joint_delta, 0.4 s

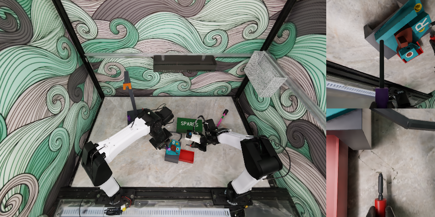R joints 17 96 47 -24 -29 -55, 283 -136 25, 12 53 -84, 97 -24 -1, 12. L joints -44 95 90 -76 17 -85, 198 40 190, -9 -31 -95, 64 -75 18, 13. Camera -123 49 879, 64 1 -77, 0 -100 0

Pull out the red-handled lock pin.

R494528491546482484493 L562589607460702450487
